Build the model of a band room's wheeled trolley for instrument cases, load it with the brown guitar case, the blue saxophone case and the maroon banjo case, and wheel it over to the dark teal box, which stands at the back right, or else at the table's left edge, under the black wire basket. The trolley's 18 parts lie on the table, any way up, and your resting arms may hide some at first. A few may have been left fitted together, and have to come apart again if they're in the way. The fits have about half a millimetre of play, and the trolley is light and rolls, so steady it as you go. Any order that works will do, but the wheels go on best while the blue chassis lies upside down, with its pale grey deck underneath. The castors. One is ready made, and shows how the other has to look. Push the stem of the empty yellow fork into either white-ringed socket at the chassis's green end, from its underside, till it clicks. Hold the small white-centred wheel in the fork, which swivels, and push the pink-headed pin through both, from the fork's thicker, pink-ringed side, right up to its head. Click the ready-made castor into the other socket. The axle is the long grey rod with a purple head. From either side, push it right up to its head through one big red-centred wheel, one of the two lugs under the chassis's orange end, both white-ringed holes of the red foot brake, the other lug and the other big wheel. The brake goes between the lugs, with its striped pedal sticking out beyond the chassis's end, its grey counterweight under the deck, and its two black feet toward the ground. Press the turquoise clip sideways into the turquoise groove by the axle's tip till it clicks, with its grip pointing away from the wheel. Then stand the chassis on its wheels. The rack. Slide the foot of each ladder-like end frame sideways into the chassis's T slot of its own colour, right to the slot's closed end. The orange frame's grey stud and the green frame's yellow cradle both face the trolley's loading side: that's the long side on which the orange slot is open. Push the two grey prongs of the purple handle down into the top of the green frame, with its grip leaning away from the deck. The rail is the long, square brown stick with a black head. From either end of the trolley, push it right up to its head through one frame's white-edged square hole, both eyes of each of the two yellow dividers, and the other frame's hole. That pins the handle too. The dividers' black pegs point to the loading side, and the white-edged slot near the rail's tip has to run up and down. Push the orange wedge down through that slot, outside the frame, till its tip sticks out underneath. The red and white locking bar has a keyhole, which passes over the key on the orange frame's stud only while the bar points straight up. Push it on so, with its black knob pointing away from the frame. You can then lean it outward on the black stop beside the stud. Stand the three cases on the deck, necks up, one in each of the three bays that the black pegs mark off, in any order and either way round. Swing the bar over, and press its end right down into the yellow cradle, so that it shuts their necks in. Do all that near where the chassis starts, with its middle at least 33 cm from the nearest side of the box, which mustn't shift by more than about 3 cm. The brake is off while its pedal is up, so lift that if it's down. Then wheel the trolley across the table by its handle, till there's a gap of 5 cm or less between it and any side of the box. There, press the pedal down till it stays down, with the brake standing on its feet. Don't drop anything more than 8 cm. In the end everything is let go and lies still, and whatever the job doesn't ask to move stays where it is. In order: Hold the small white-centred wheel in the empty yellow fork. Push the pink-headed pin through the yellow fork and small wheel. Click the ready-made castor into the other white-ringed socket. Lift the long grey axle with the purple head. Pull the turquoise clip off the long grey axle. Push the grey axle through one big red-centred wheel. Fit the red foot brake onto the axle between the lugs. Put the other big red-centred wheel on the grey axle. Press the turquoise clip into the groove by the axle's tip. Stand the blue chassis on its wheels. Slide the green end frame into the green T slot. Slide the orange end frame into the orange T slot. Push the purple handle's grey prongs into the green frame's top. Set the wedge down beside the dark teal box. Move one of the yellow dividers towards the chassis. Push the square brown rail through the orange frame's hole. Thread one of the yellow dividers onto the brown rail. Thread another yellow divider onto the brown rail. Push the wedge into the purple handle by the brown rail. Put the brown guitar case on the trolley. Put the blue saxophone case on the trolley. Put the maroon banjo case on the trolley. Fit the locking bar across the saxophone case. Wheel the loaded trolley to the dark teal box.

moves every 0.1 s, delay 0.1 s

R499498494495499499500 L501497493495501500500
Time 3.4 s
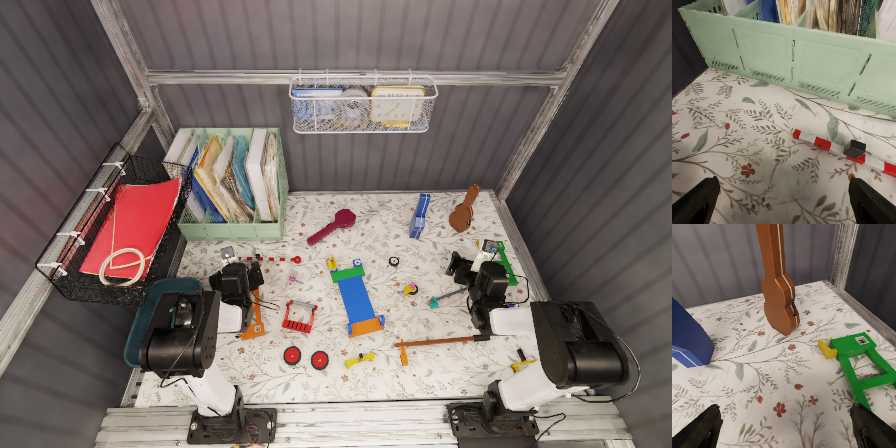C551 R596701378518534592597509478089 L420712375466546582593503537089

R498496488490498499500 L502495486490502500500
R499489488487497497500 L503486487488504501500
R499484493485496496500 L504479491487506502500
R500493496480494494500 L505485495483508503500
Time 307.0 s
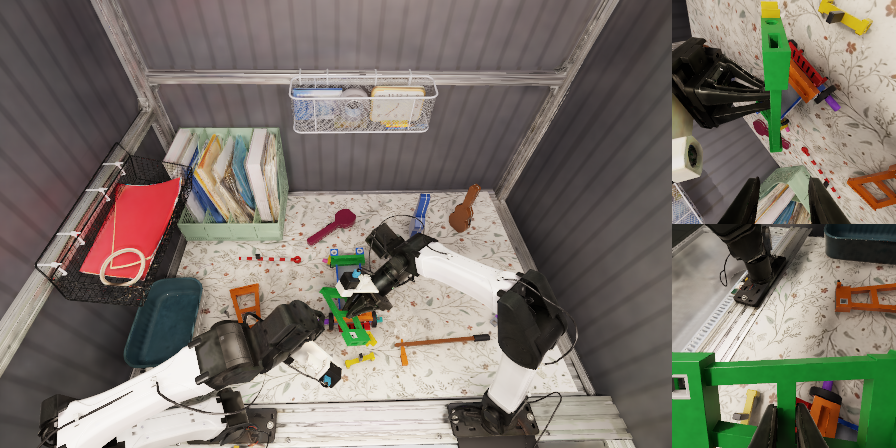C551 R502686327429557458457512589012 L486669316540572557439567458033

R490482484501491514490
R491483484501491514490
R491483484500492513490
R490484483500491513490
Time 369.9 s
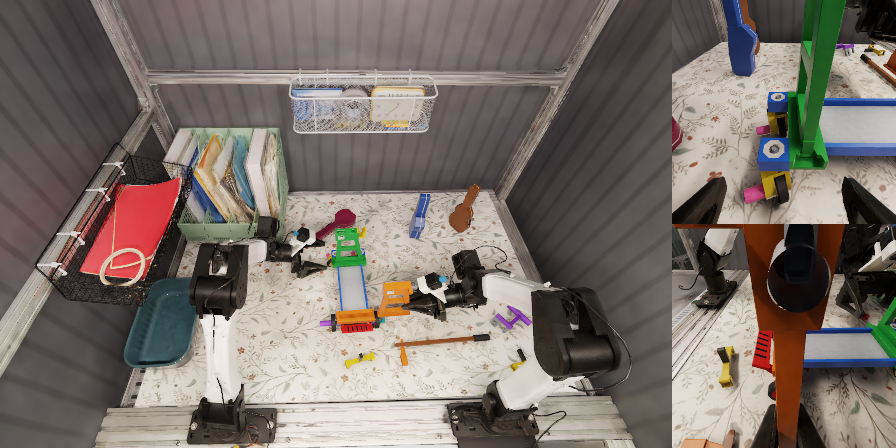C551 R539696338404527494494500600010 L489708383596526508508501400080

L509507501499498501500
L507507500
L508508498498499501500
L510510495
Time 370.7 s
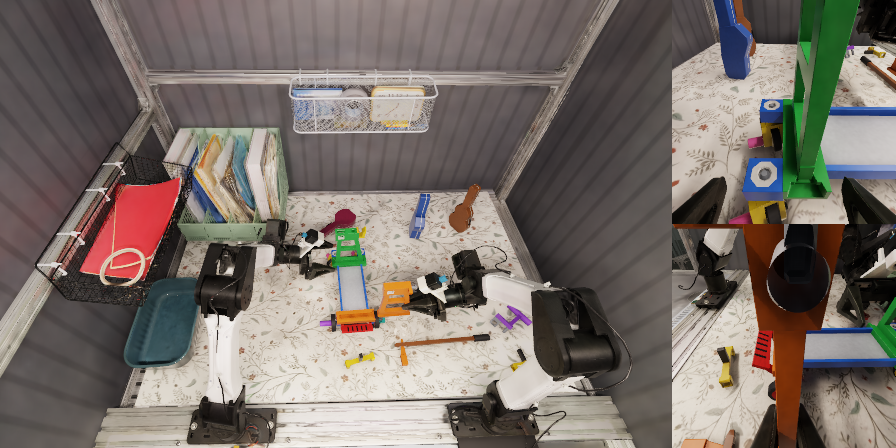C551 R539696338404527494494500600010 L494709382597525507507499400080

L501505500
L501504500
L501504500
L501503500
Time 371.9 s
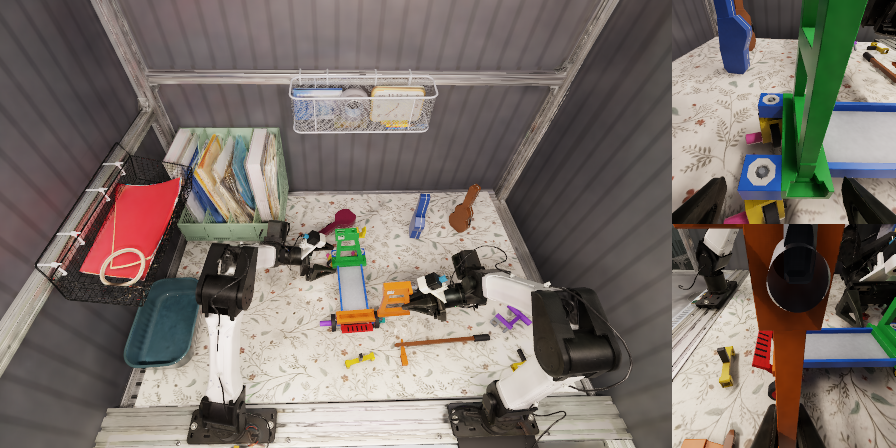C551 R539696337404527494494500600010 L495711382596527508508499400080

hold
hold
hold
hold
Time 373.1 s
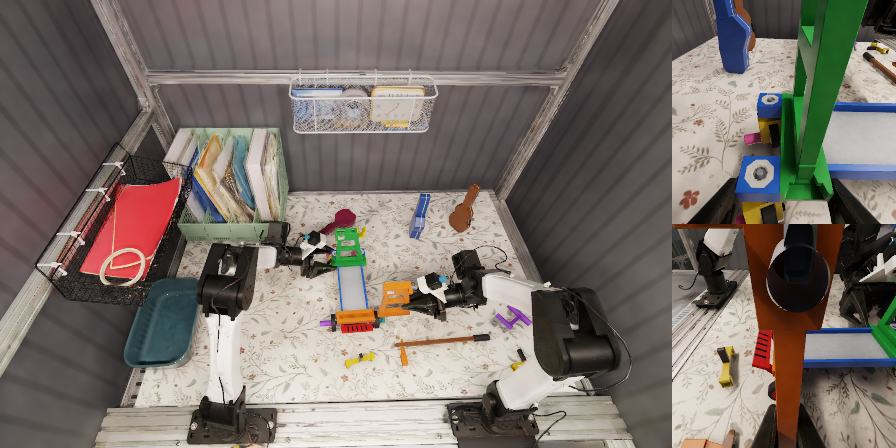C551 R539696338404527494494500600010 L495711382596527507508499400058

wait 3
R499502502500500501491
R498503504500500502491
R496504503
R495504502
R494505499497500502491
R492504497497499502491
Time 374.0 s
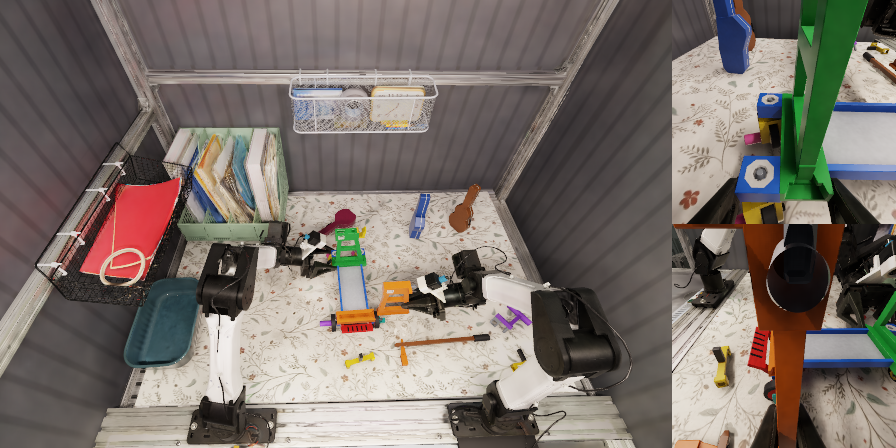C551 R539696338404527495495498600010 L495711382596527507508499400058

R494503498498499502491
R496502499
R498500501
R498501500
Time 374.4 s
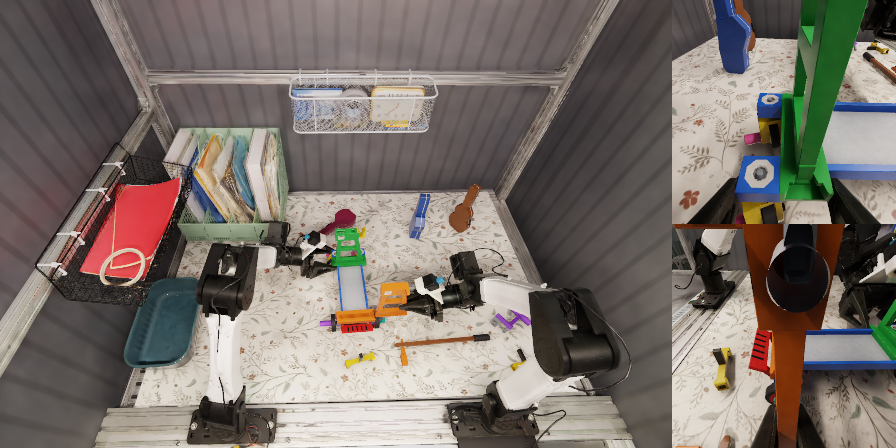C551 R538697338404526495494499600010 L495711382596527507508499400058

R498501500
R498501499
R498501499
R499502499
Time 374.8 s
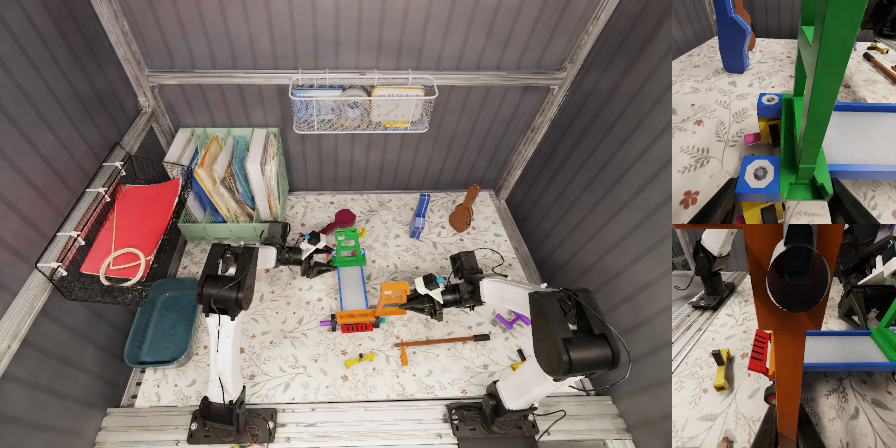C551 R537697338404526495494499600010 L495711382596527507508499400058

R499502498
R499502498
R499502499
R499501499
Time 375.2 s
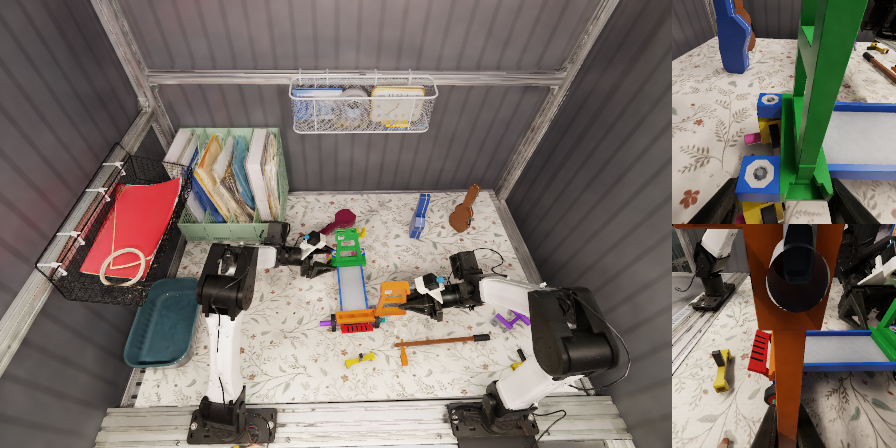C551 R537697338403525495494499600010 L495711382596527507508499400058

hold
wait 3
R499500499
R498501499
R497501498
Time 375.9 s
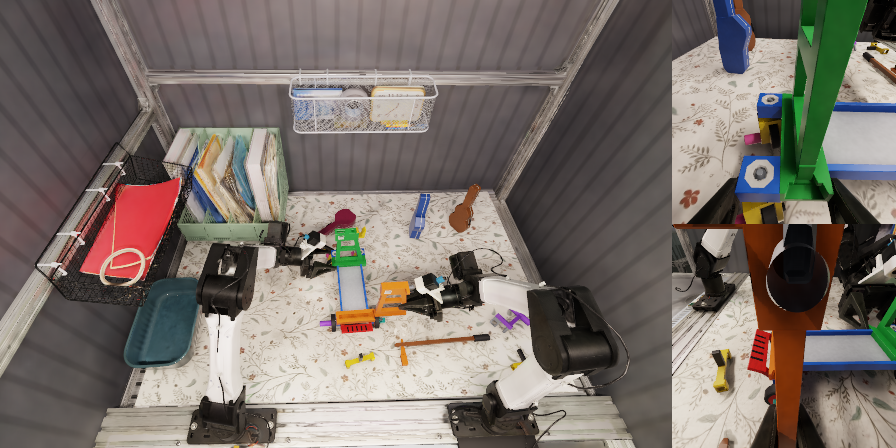C551 R537697338403525494494500600010 L495711382596527507508499400058

R496502498
R496502498
R496502498
R498502500501498500491
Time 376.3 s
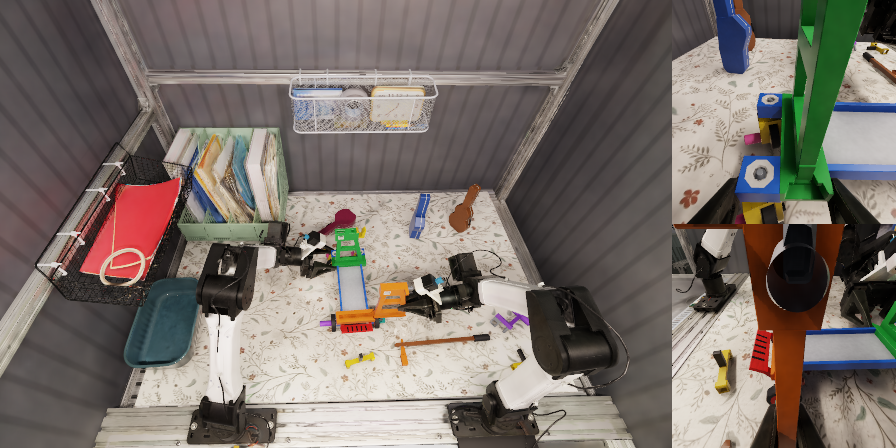C551 R536698337403525493493501600010 L495711381596527507508499400058

R502503503
R503502504 L497500502
R503501503 L497499502
R503501505 L498499502
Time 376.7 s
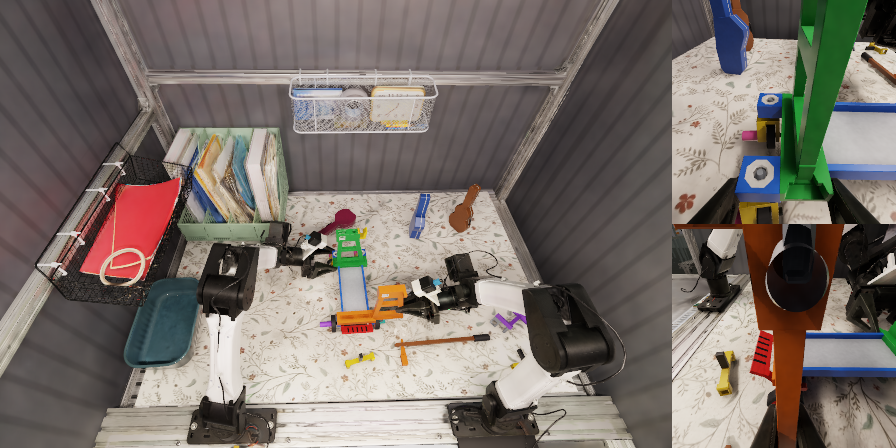C551 R535698337403524492491500600010 L496711381596527507507499400058

R502501506500502498491 L499500501
R500500506500503498491
R498500506501503498491
R497500506501503498491
R497499506502503498491
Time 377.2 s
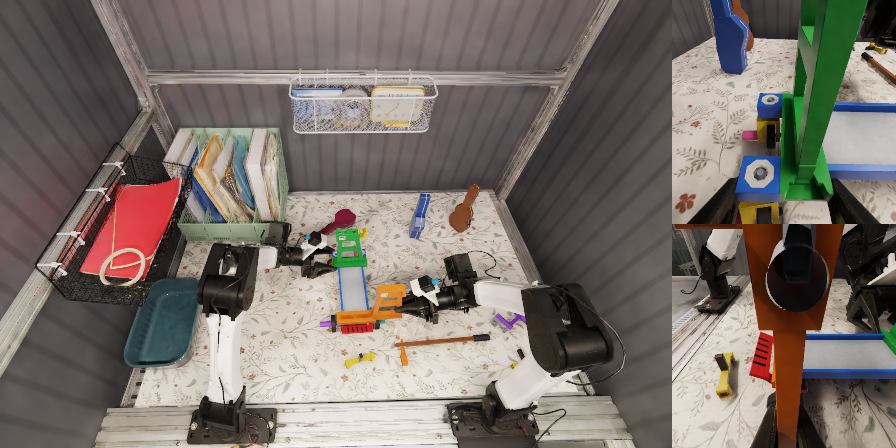C551 R534698337403523492492501600010 L495711381596527507508499400058

R495499504502502498491
R494499501501501497491
R496499500501501497491
R498499500
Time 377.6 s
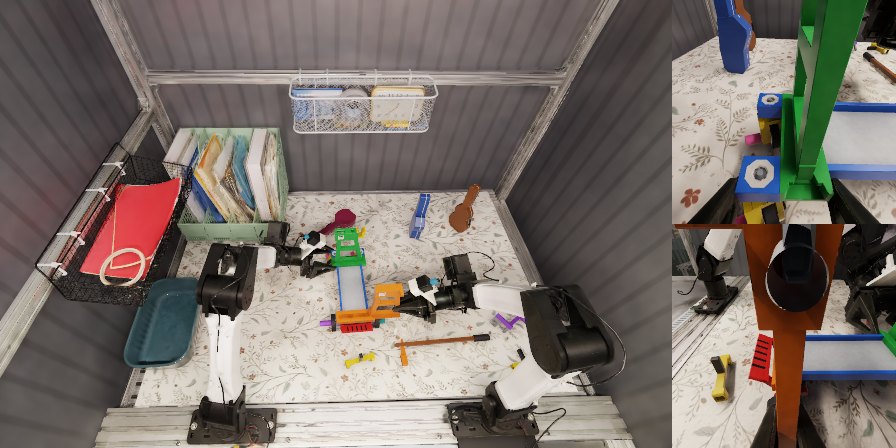C551 R533698337403523492492500600010 L495711382596527508508499400058

hold
R502500501
R502500502
R502500502
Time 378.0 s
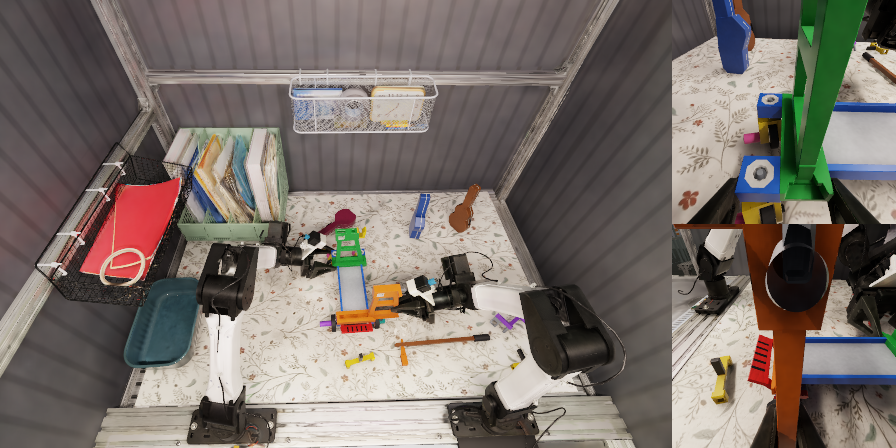C551 R532698337403524492492501600010 L495711381596527507508499400058

R502500502
R501500502
R501500502
hold
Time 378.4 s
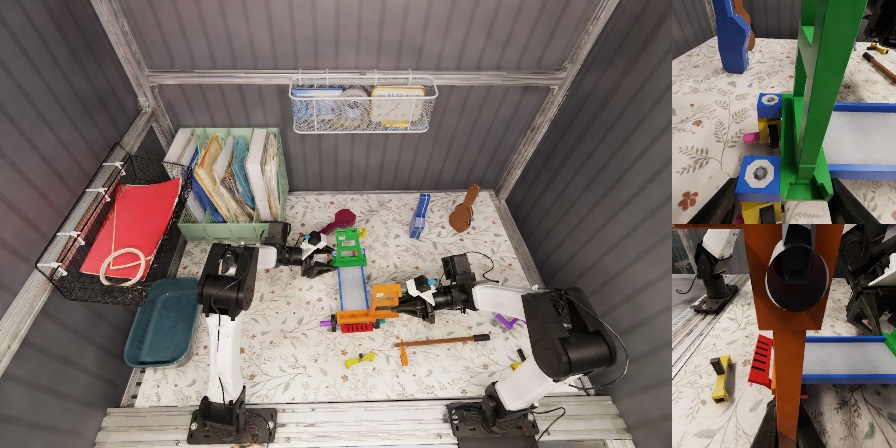C551 R532698337403525493493501600010 L495711381596527507508499400058

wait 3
R499498502
R497497502501500501491
R493495503
R489493504503500502491
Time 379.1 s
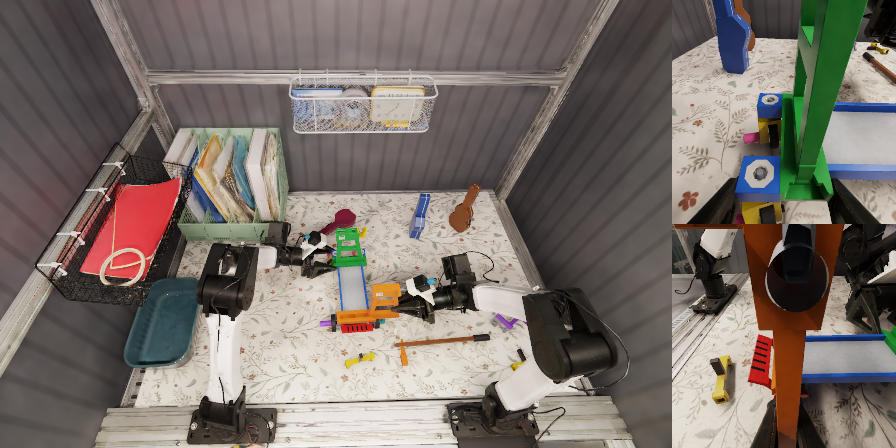C551 R532698337404525493493502600010 L495711382596527507508499400058

R485494504503500502491
R482494503503500502491
R481494503503500502491
R481494502503500502491
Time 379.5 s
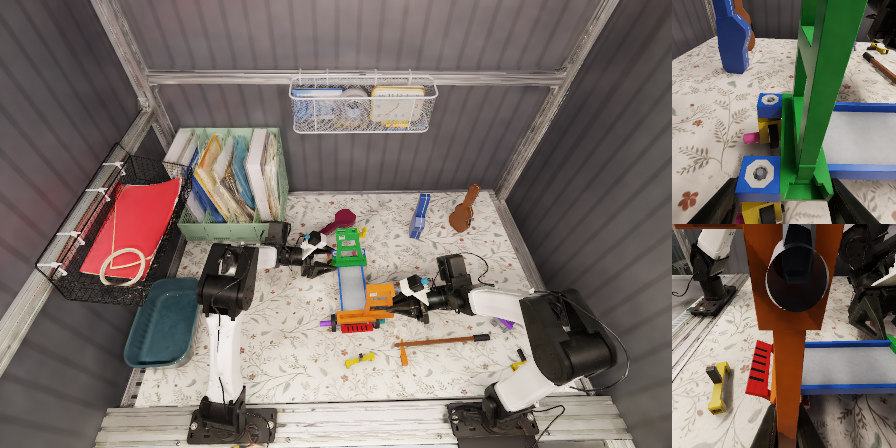C551 R528698337404526493493502600010 L495711381596527507508499400058

R481494502503500502491
R481494502503500502491
R481494502503500503491
R479495502503500503491
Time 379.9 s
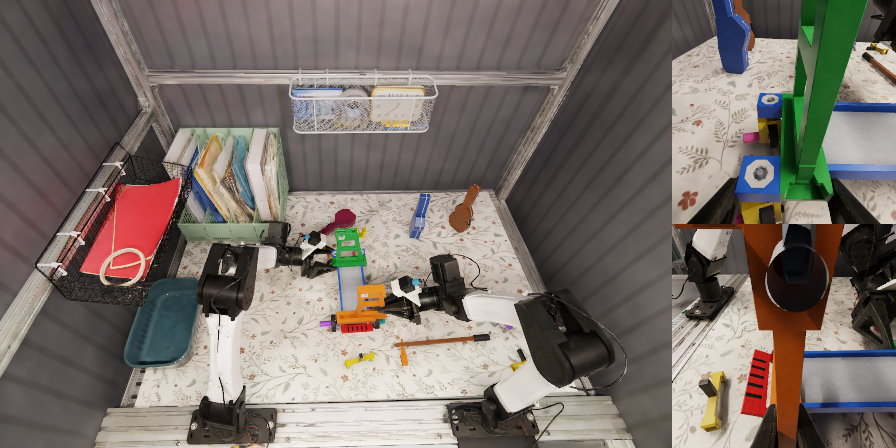C551 R523698336404527493494502600010 L495711381596527507508499400058

R477495501503499503491
R477495501503499503491 L502500501
R483496502502499503491 L502499501
R487496502502499503491
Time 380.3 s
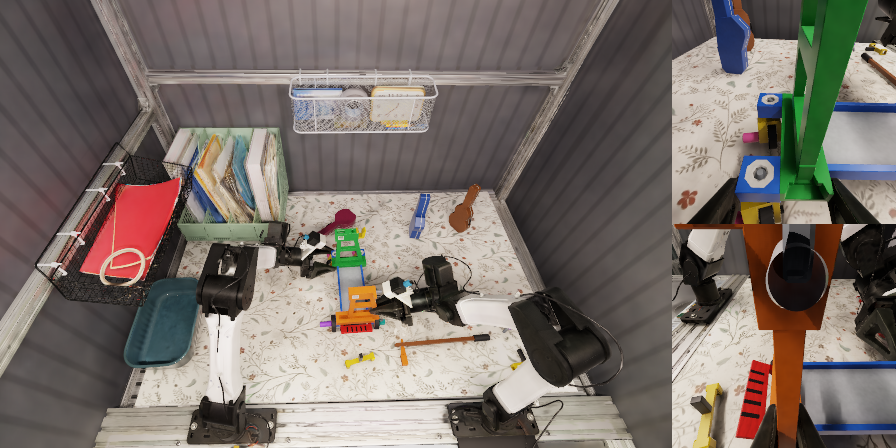C551 R518698335404527494494501600010 L495711381596527507508498400058

R488496502502499503491
R487496502503498503491
R485496501503498503491
R485496500503498503491
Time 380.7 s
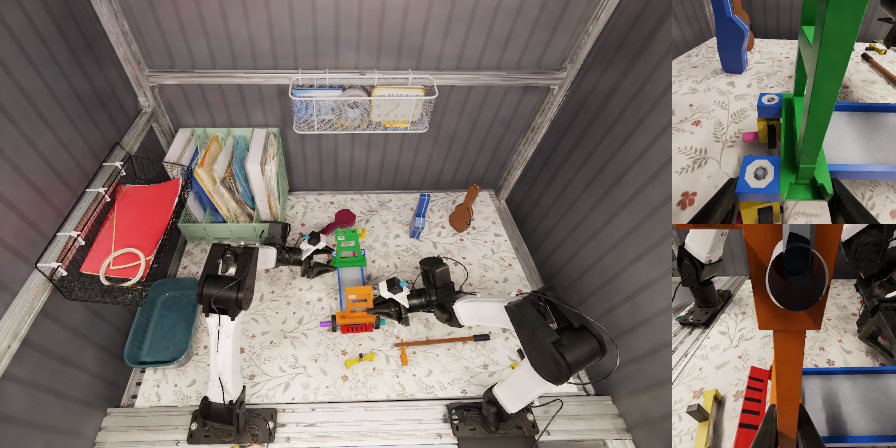C551 R516698335404526494494501600010 L495711381596527507508499400058

R487496500502497502491
R490496500502497502491 L498500501
R492496500501497502491 L498500501
R492496500501497502491
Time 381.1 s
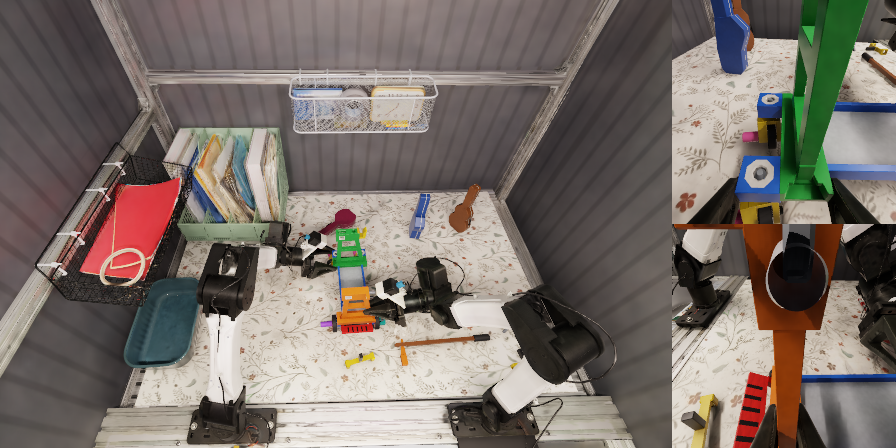C551 R514698335404527494494500600010 L495711381596527507508499400058

R492496501501497503491
R492496500501497503491
R492496500501497502491
R494496500501498502491
R495496500502498502491
R496496500502498502491
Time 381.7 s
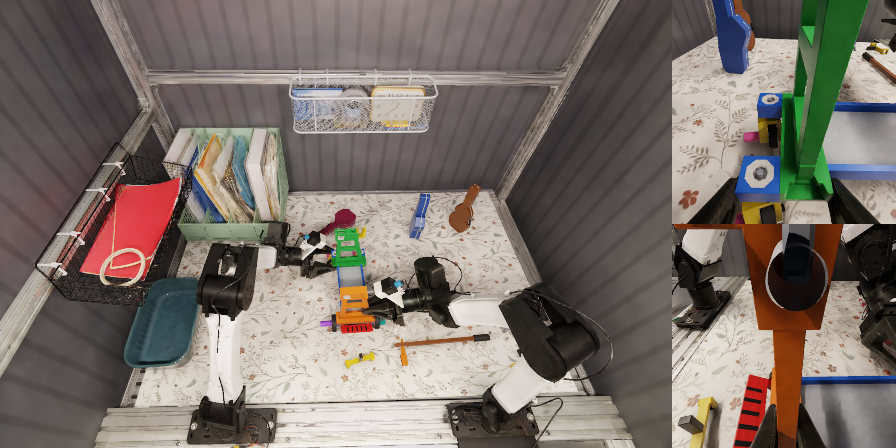C551 R513698335404526493493501600010 L495711381596527507508499400058

R497496499502498502491
R497496499502498502491
R498496499502499502491 L502500500
R498496499502499502491
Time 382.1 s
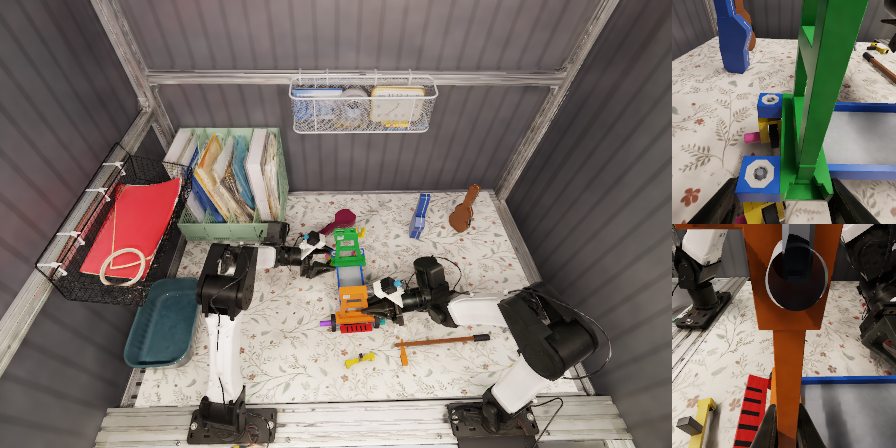C551 R513698336404526493493501600010 L494711382596527508508499400058

R498496499502499502491
R498496499502498502491 L502500500
R498496499502498502491
R498496499503498502491
R498496499502499502491 L502499500
R500498500501500501491 L502500500
R502500502500501499491 L502499500
R502500502500501500523
R502500501500501500523
R502500502501501499519
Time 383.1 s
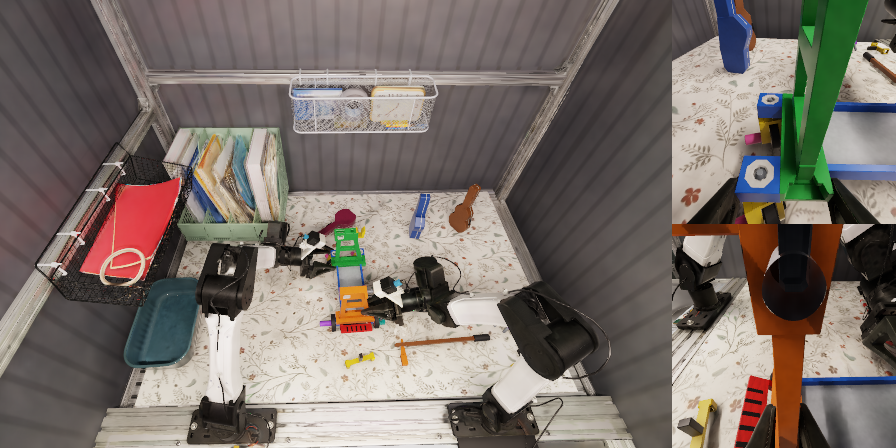C551 R512698335404525491491502600031 L495711382596527508509499400058

R504502506501503499500
R505502507501503499500
R506503506501503499500
R506503506501503498500
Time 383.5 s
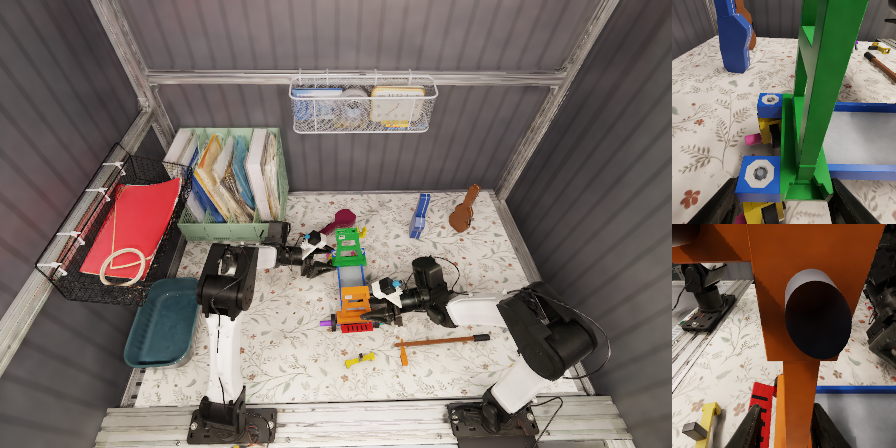C551 R512697334404525491491502600032 L495711382596528508509499400058

R511502500499501497500
R518500496496500496500
R524490499497501496500
R525480502498502498500
R524480505497506497500
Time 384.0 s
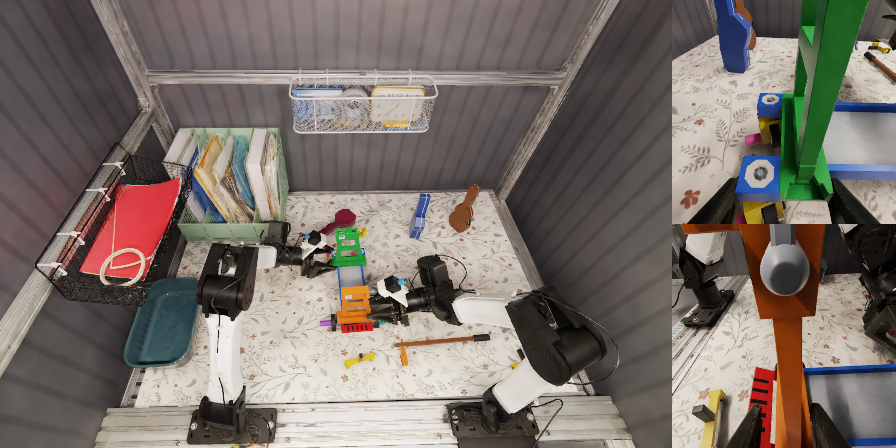C551 R518696336404528493495506600032 L495711382596528508509499400058

R523485506495509495500
R522495504490513492500
R523502506488516490500
R525506507486520489500
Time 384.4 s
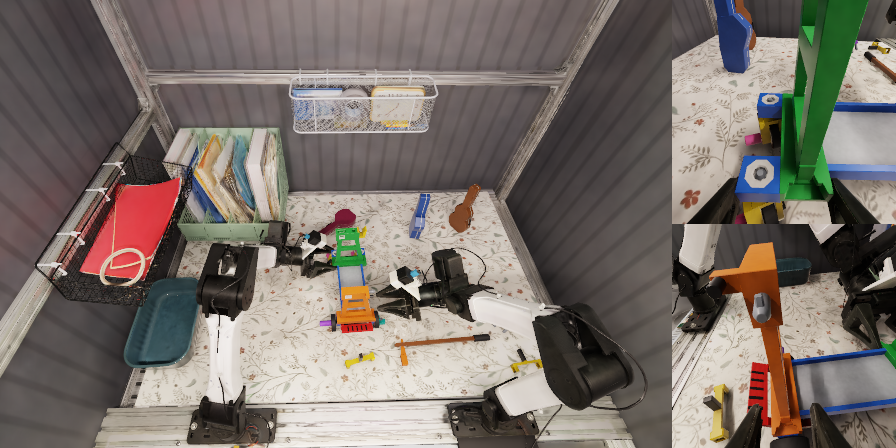C551 R524691338405532501505510599032 L495711382596528508509499400058

R527510506484522488500
R529513503483524488500
R531516502482525488500
R533518501482525489500
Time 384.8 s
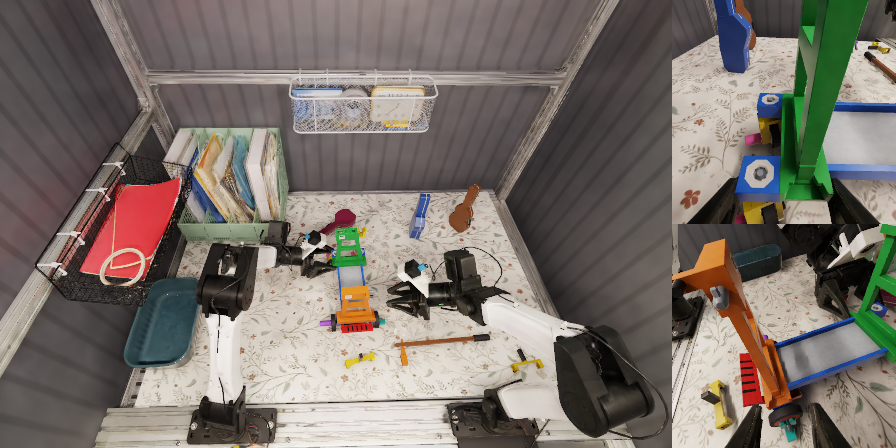C551 R531691340410540514523519595032 L495711382596528508509499400058

R534518502483525489500
R535518504483526490500
R536518505484526490500
R538519507484526490500
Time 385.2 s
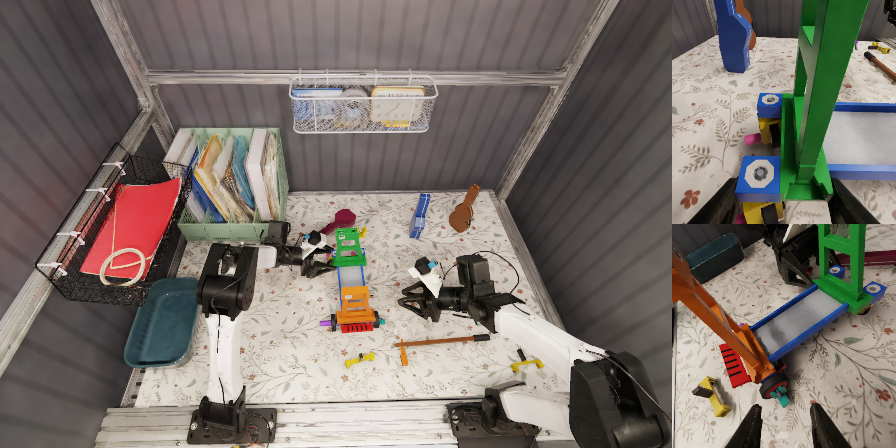C551 R540694342418550528546528584032 L495711382596528508508499400058

R539520508484526490500
R541520508485527491500
R541517508486527491500
R542514507487527492500
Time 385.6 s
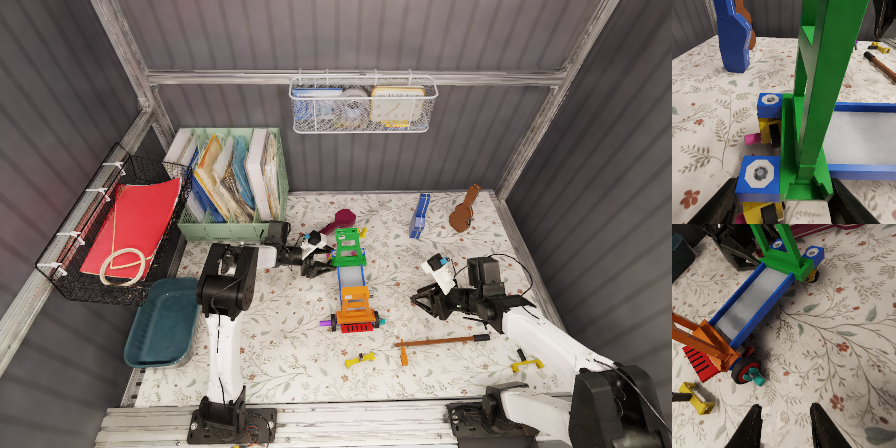C551 R551698345431561539568534565032 L495711382596528508508499400058

R543514505487527492500
R544513503487527492500
R544511502488527492500
R544508500489527492500
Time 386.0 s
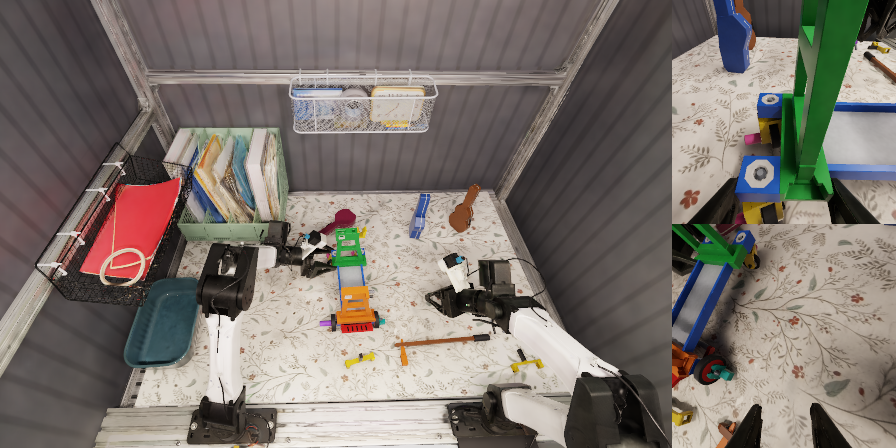C551 R564703347448572547585537538032 L495711382596528508508499400058

R545506500490527492500
R545504498490527492500
R545504496490527492500
R545504492490527492500
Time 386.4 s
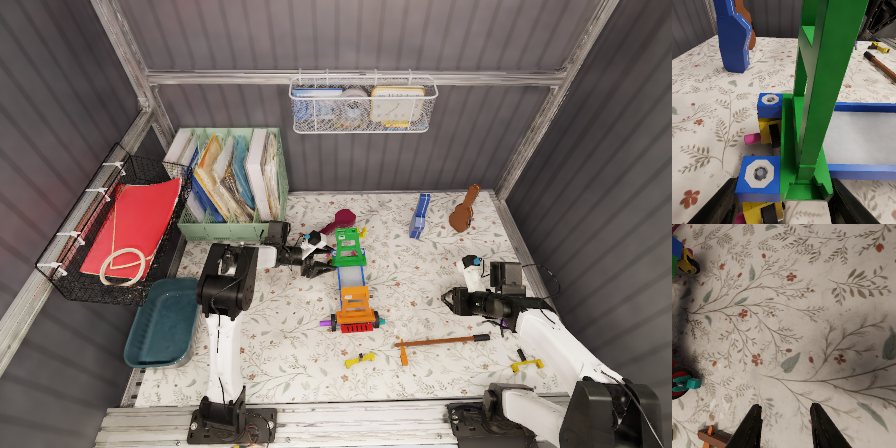C551 R577705346465580550593534511032 L495711382596528508508499400058

R545504490490527492500
R545502487491528492500
R545501486491528492500
R544500483491528492500
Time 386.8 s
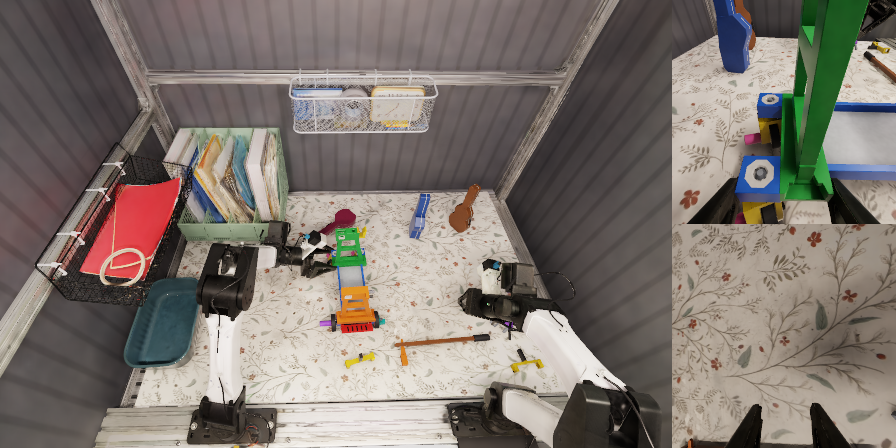C551 R589707343483586548594528483032 L495711382596528508508499400058

R544500481491528492500
R543499478491528492500
R542499476491527491500
R540497475492527491500
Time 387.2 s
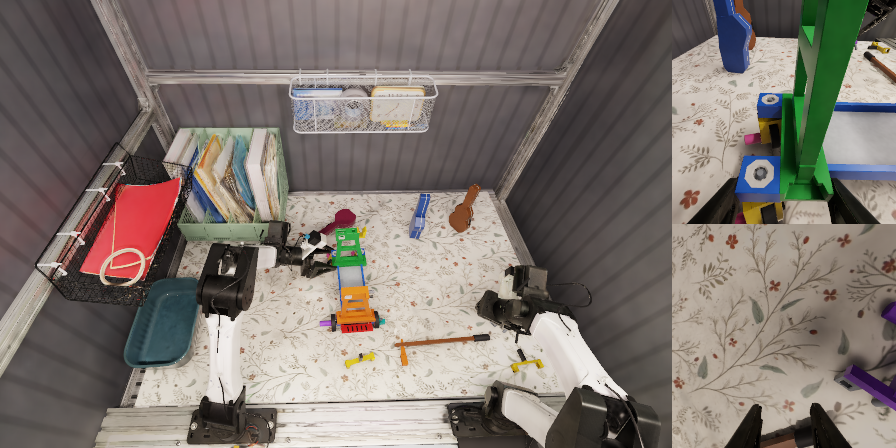C551 R600708338499591542588521457032 L495711382596528508508499400058

R538496475492526491500
R536495479494525491500
R534494484495524491500
R526495489496517493500
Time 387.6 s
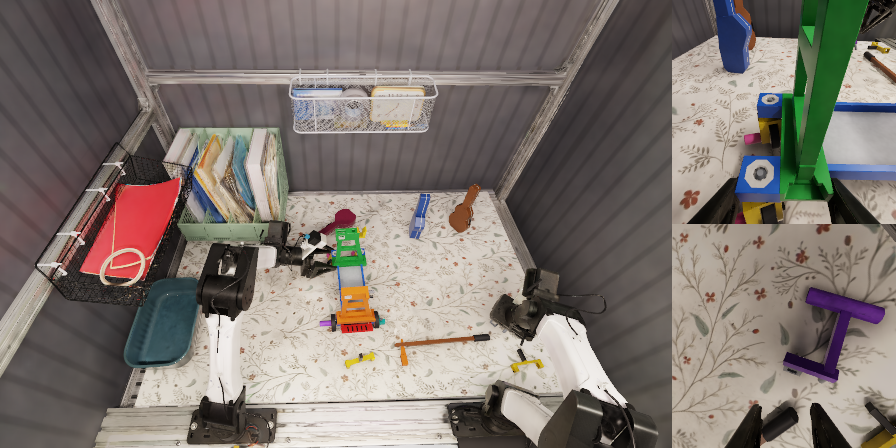C551 R609708332513593535576513437032 L495711382596528508508499400058

R524496495497516493500
R522498498497515493500
R522499500497514493500
R519498501499512493500
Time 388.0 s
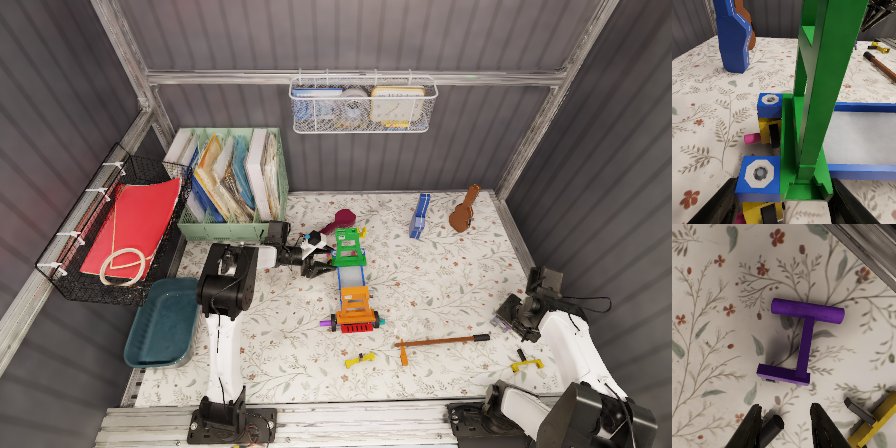C551 R614708331520594529568509427032 L495711382596528508508499400058

R518497504500510494500
R516498504499509494500
R516500505498508494500
R515500505498508494500
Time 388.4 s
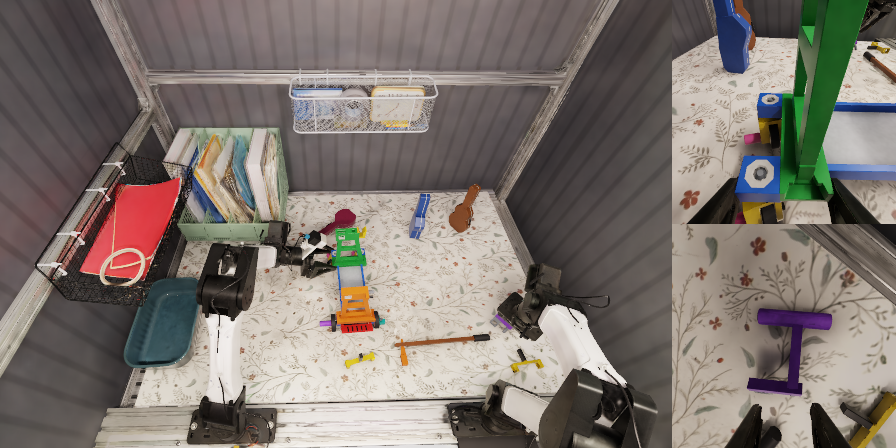C551 R616709332523594526563506423032 L495711382596528508508499400058

R514500505498507494500
R513497504499506494500
R511496502500504495500
R509495501501503495500
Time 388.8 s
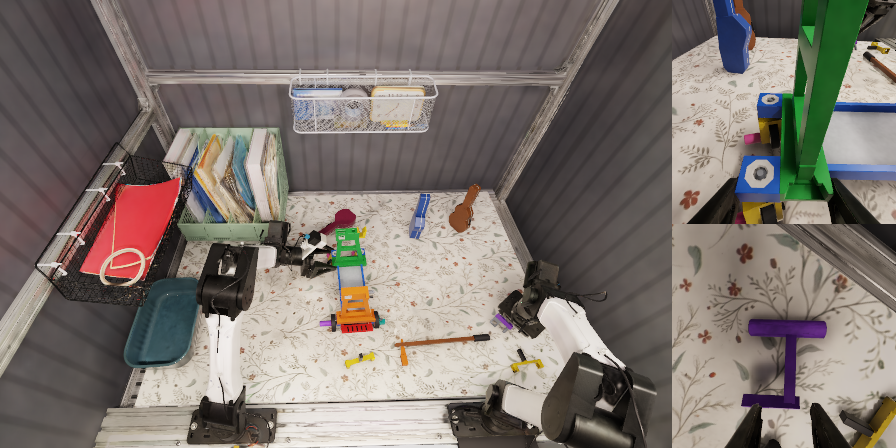C551 R618711333525594523560504420032 L495711382596528508508499400058

R508495500501503495500
R508495500500503495500
R508495500500503495500
R506496500500502496500
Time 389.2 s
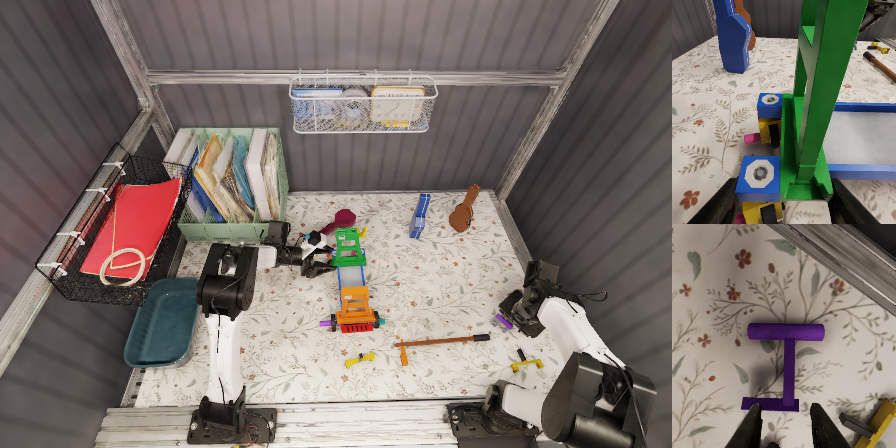C551 R619710333527594523559503419032 L495711382596528508508499400058

R504497500
R502498500
R501498501
R500498501
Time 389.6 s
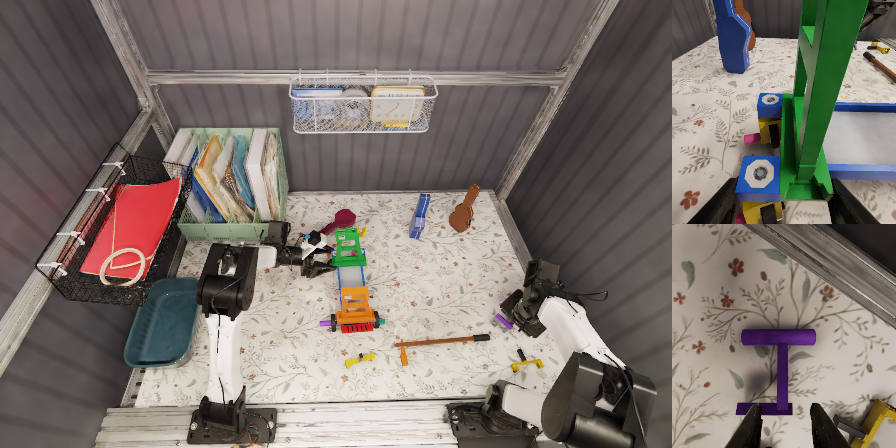C551 R620710333529593522558501418032 L495711382596527508508499400058

hold
hold
hold
R502504506502499500500
R504509513504499499500
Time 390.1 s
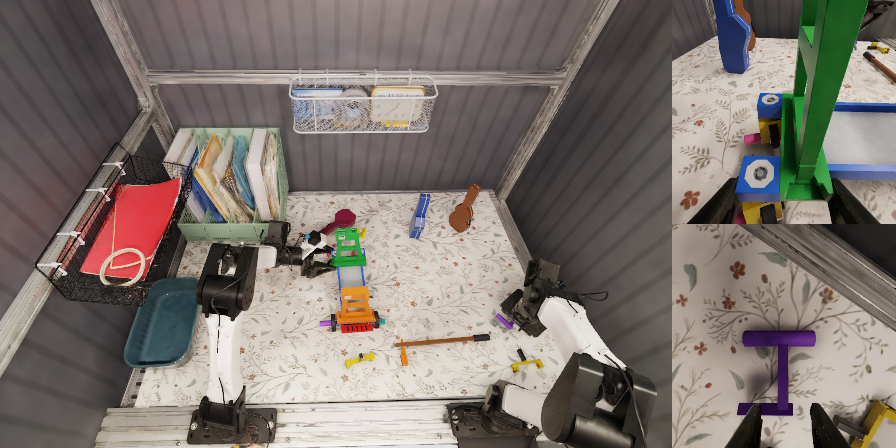C551 R620709334530593523558501418032 L495711382596527508508499400058

R505516512503499499500
R504523508
R502525501
R501521498
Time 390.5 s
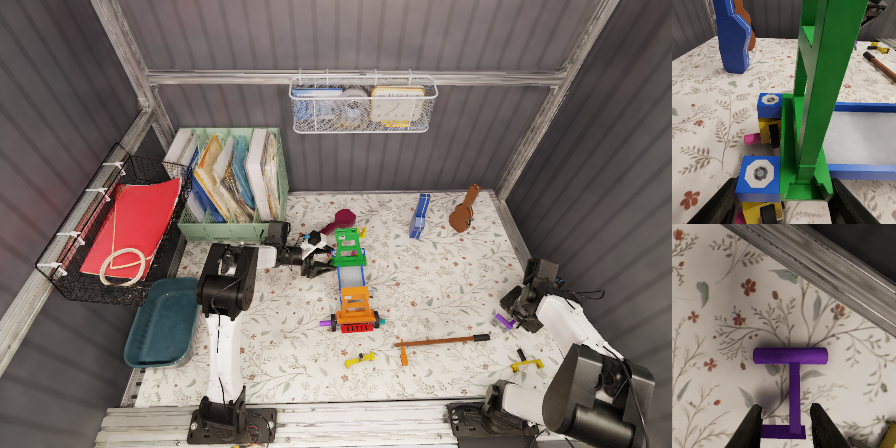C551 R622711338531591527558504418032 L495711382596527508508499400058

R501518497497499501500
R500517495496499502500
R499519493495499502500
R499520491495499502500
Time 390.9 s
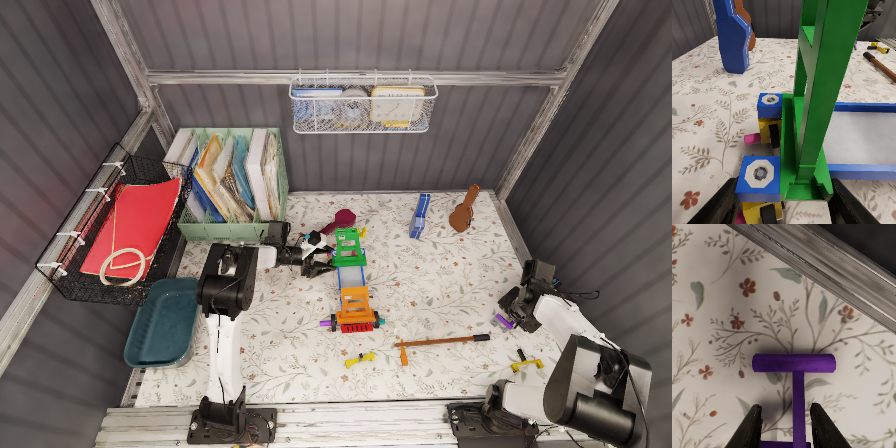C551 R622714339532591527558504418032 L495711382596527508508499400058

R499521490495499502500
R499520490495499502500
R499516491495499502500
R499513492496499502500
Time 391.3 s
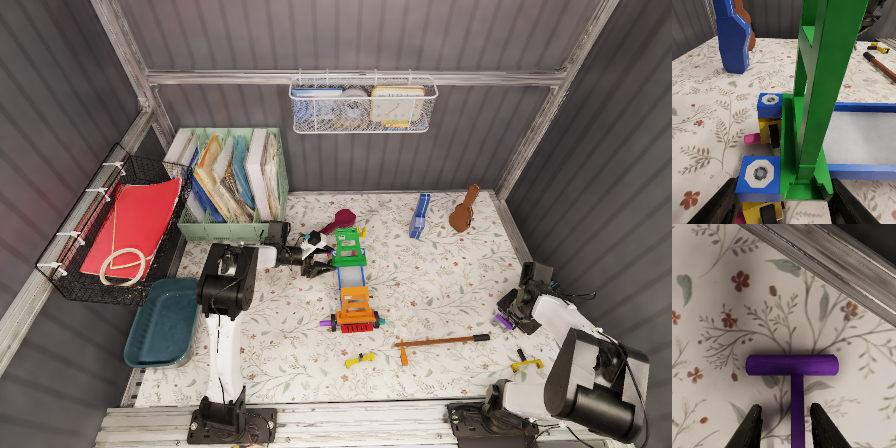C551 R623717338531592525557503418032 L495711382596527508508499400058

R499512492496499502500
R499511492496499502500
R498511492496499502500
R498510492497499502500
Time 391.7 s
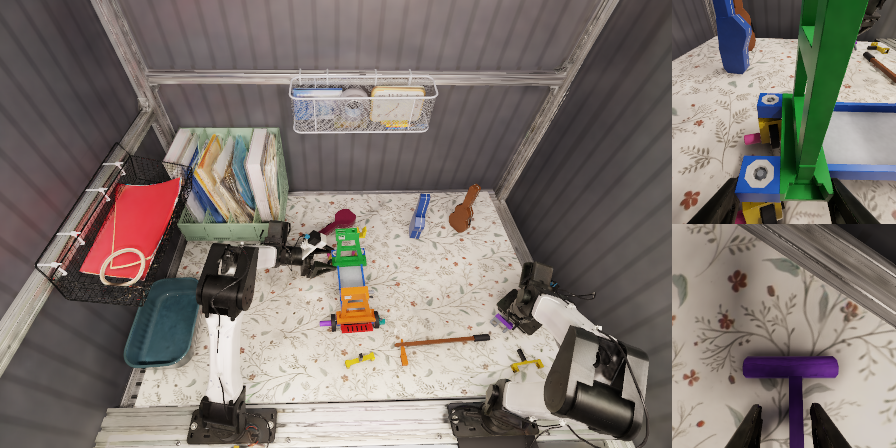C551 R623718338531592524557502418032 L495711382596527508508499400058

R497507495
R498503498
hold
hold
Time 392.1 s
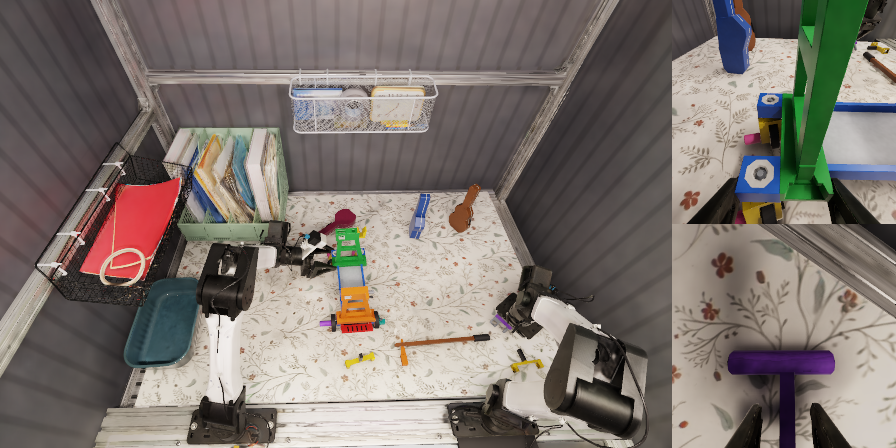C551 R623720336530593522558501418032 L495711382596527508508499400058

hold
hold
hold
R500500500500500500468
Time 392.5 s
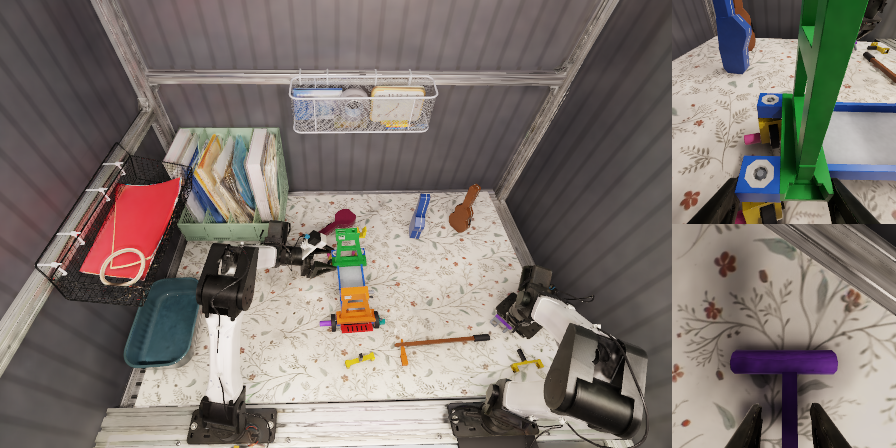C551 R622720336529593523558502419032 L495711382596527508508499400058

R500500500500500500468
R500500500500500500487
R500500500500500500492
R500500500500500500492
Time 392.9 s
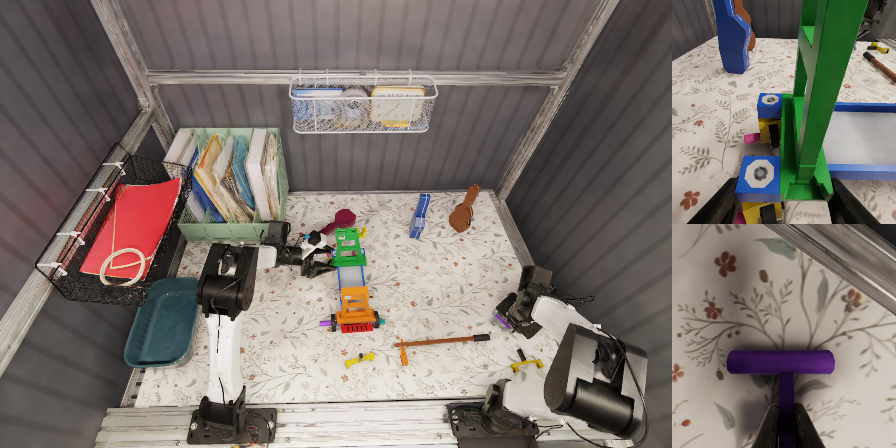C551 R622720336529593523558502419009 L495711382596527508508499400058

R500500500500500500492
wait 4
R499493495497500501492
R497487490495500501492
R493471497496497499492
R491456507500494496492
R486444519504490492492
R480442523505487490492
